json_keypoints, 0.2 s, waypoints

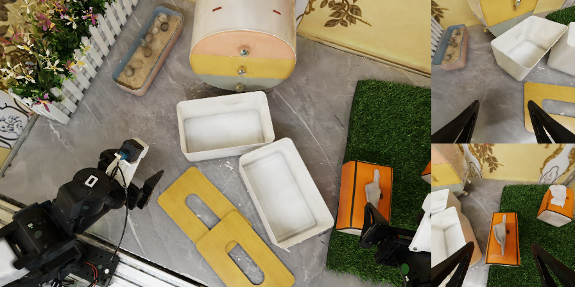R 316 -271 174, 79 20 -58, 20 -98 -5, 94. L 242 218 103, 78 -19 -60, -27 -96 -5, 77. Camera 162 13 742, 27 12 -96, 37 -93 -1
{"right": {"points": [220.9, -294.7, 243.6, 304.0, -215.4, 176.9, 327.1, -327.0, 170.6]}, "left": {"points": [148.7, 240.6, 174.8, 229.0, 171.5, 100.5, 255.5, 264.8, 105.7]}}

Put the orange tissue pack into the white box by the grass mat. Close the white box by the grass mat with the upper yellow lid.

{"right": {"points": [233.2, -289.7, 256.7, 304.8, -215.4, 172.9, 326.1, -327.6, 169.5]}, "left": {"points": [136.8, 223.3, 173.9, 204.8, 154.8, 87.8, 233.8, 246.5, 91.6]}}
